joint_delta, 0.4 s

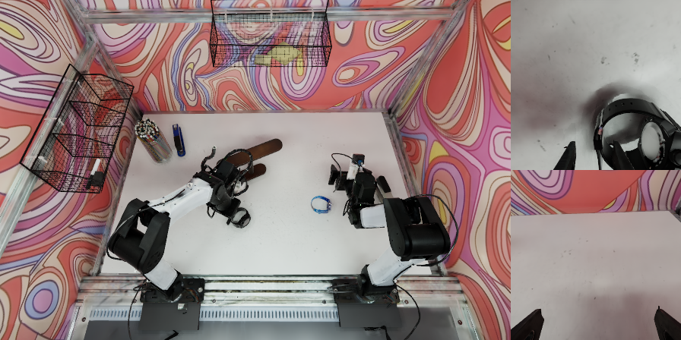R joints 3 99 25 53 2 3, 411 -293 77, 93 0 -36, -2 -100 -4, 93. L joints -30 97 58 -44 7 0, 259 132 39, 4 -17 -98, -49 -86 13, 29. Camera -83 19 938, 49 2 -87, 0 -100 -2

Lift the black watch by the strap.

R529344485315435597500 L489518472555501485499
